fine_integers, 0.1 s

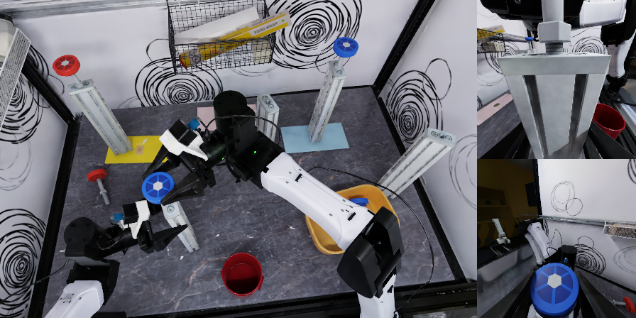R 236 151 385, -64 77 0, 77 64 -2, 58. L 238 148 231, 37 -93 1, -93 -37 -2, 61. Camera 15 4 865, 50 1 -87, -1 -100 -1
23586,15093,38492,-7019,-14498,-6716,5783,23787,14770,23063,14623,-10141,15025,6068

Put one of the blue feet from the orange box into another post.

23111,14682,38589,-6872,-14559,-6905,3894,23654,14740,22796,14658,-10129,14827,3876
